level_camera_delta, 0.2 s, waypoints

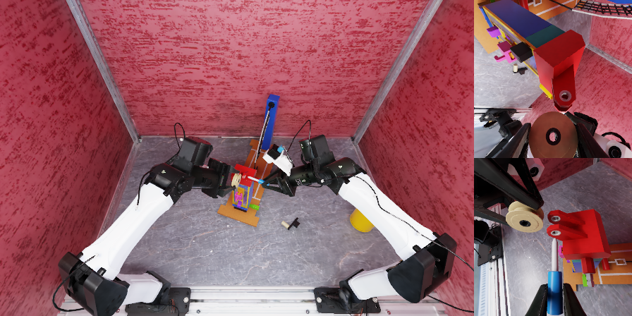R 101 616 408, -79 59 16, 35 23 91, 13. L -5 599 410, 70 62 37, 25 -69 68, 44. Camera 893, 1 77 64, 100 -1 0

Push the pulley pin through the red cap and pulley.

R500500500500500500487 L501501502500500500456
